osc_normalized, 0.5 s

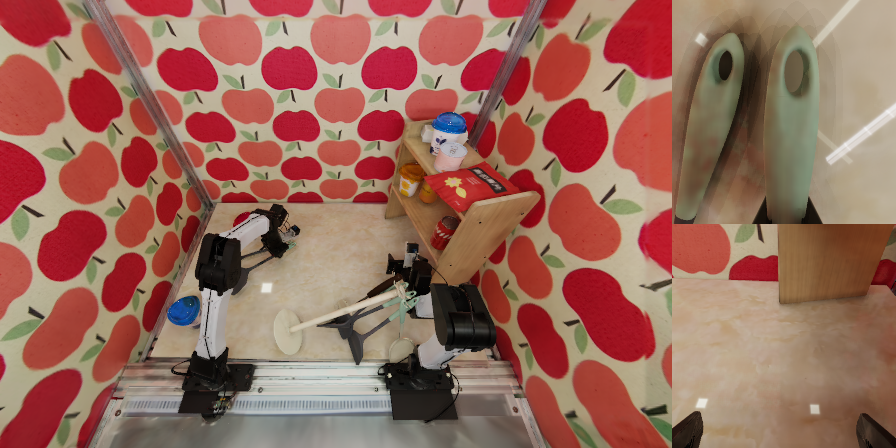R 379 -307 99, 95 3 -32, 3 -100 -2, 91. L 438 182 25, 5 -2 -100, -74 -68 -3, 15. Camera -129 -48 903, 64 -1 -77, -1 -100 0

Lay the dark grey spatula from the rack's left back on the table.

[0.000, 0.000, 0.000, 0.000, 0.000, 0.000, -1.00, -0.002, 0.000, -0.002, 0.000, -0.004, 0.001, 1.00]
